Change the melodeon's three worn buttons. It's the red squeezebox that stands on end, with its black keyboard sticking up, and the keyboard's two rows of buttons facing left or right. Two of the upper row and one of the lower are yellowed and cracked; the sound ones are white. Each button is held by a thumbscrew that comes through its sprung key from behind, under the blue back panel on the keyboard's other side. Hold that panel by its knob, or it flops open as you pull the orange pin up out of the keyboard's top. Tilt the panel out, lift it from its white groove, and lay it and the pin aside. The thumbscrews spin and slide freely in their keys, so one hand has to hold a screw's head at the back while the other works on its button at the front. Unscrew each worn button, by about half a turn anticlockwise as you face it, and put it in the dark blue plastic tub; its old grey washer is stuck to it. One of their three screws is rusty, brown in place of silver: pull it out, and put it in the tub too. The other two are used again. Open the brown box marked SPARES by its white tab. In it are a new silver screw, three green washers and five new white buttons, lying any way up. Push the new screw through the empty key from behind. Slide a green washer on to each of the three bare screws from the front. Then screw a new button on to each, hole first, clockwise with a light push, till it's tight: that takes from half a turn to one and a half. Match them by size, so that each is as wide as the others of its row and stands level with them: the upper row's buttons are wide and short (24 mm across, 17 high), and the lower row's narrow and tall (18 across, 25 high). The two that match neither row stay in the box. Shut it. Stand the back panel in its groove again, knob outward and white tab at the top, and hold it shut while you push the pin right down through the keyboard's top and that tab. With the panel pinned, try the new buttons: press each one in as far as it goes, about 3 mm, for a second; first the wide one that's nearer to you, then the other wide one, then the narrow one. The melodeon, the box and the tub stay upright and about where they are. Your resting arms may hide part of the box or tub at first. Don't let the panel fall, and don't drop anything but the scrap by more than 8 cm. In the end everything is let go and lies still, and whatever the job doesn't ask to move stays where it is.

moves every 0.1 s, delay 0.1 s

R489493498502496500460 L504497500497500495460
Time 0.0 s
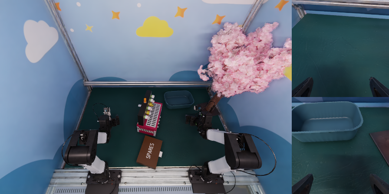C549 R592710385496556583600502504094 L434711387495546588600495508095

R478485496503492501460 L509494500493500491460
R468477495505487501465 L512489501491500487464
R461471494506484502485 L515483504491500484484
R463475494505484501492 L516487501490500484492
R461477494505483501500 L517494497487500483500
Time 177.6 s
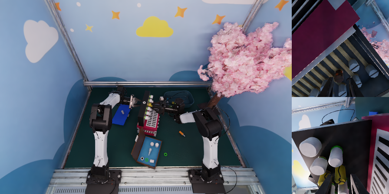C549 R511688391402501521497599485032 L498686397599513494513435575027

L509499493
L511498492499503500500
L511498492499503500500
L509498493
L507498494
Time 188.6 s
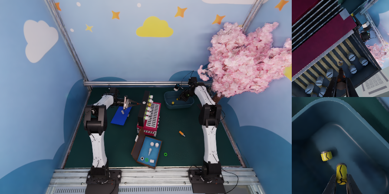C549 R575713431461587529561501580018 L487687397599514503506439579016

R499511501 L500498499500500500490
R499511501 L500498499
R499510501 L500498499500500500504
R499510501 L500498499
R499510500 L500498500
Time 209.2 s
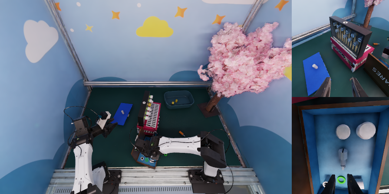C549 R509719319495598520594511467021 L456672353571531563567499426036

R498509502
R498510503499501498500
R497508503
R496507504499501499500
R495507504499501499500
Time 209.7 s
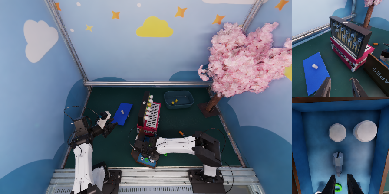C549 R510723319499598519594507467021 L456672353571531563567499426036

R495507504
R493505504500501500500
R494505504
R494504504
R495504504
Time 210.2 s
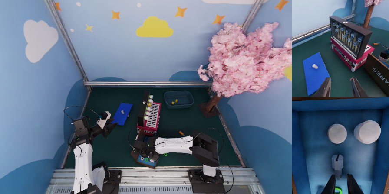C549 R510724319500598519594506466021 L456672353571531563567499426036

R495502504
R495500504
R495499504
R495499503
R495499502
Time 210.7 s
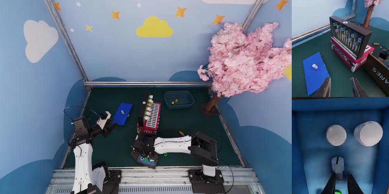C549 R510725319501598519594505466021 L456672353571531563567499426036

R496499501
R497499501
hold
hold
hold
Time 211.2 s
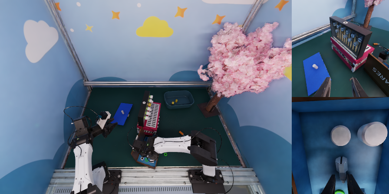C549 R509725320500598519594506466021 L456672353571531563567499426036

hold
R500500500500500500480
R500500500500500500480
R500500500499500500491
R500500500499500499491
R500500500500500499491
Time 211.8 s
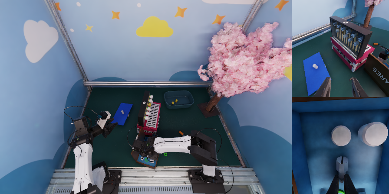C549 R508725320500598519594506465011 L456672353571531563567499426036

R501494498500499501491 L509501497494499501500
R503489496501499503491 L519501495488498502500
R503476494502498506491 L530501492482497503500
R503465492503498510491 L534501491477494504500
R508465489502498511491 L533504491473491505500
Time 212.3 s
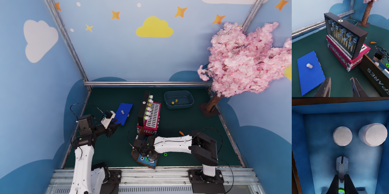C549 R508721320496598520593511465011 L465671351571541558565493425036

R514473486501497509491 L530507492470488505500
R522488483500497507491 L528509492470486506500
R526497481499497506491 L526511493469485507500
R529498480499497506491 L526512493469485508500
R528495480500497507491 L526510492470485508500
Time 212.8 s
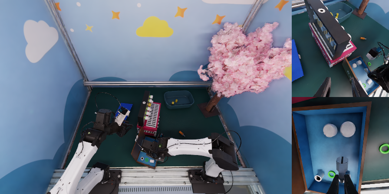C549 R518716315489597520593517467011 L482671346565562544570474433036

R529492479501497508491 L527509491472486508500
R532491477501497509491 L527509489472487508500
R535489477503497507491 L524506489475488507500
R536487478504497506491 L522506489477489507500
R536487481506497504491 L519507489479491507500
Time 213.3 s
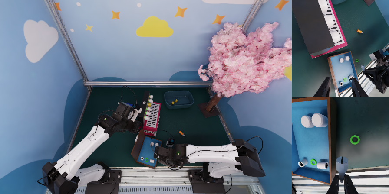C549 R529712307480596520592526471011 L494673344556577528578462450036

R539484486511497499491 L521506487479492507500
R541481490515497494491 L523506487478493507500
R536483495516498493491 L520506487481494506500
R530481504519499490491 L522506485479494506500
R524476511522500489491 L527505482476495507500
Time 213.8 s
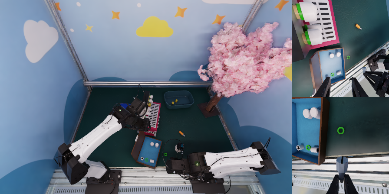C549 R541705299479593531595527483011 L505674341550586513584456468036

R515473516525499488491 L534504480473495507500
R511474520527499487491 L535506478471495507500
R508477524527498485491 L529508476472495507500
R505478525527497485491 L525508476474495507500
R501478527527496485491 L516512477481497506500
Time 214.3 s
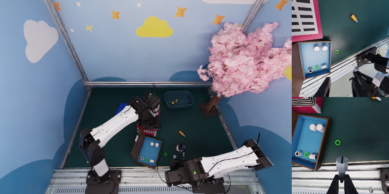C549 R542698303492584553599514492011 L520674339546588491587453486036

R499479527527495485491 L510517479487498505500
R497481528527495484491 L505518482491499505500
R495481528527494484491 L503521485493500505500
R494482529527493483491 L503516489495501503500
R492482529526492482491 L502514491496501503500
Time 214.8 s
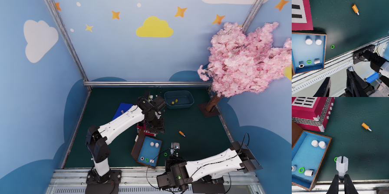C549 R540695310503569572600499497011 L523677335544588485588454492036

R491483531526492482491 L501510493496501503500
R490484531526492481491 L501509492497502503500
R489485529524492481491 L500510492496502503500
R489486526522492482491 L500510492496502503500
R491486520518492486491 L500509493497501503500
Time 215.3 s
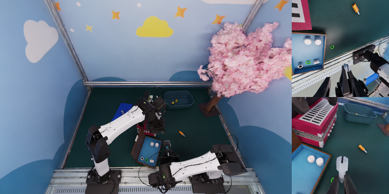C549 R535694320511547588598478499011 L524678334544588484588454492036

R493486517516493488491 L499507494497501503500
R493487514514493490491 L498504496
R493490513513494490491 L498501498
R493491512512495491491
R493491511511495492491
